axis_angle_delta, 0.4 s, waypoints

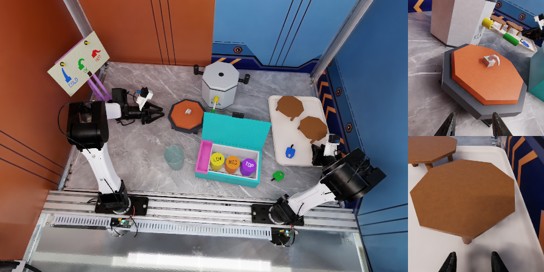R 297 -510 35, 89 3 -46, 4 -100 0, 33. L 405 204 78, 28 -92 -27, -86 -36 36, 39. Camera -141 -9 913, 46 1 -89, 6 -100 2

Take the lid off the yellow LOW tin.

right position: -0.7 4.6 6.5; rotation: 0.39 0.58 0.72 5.2; gripper: 3.4
left gripper: 4.0
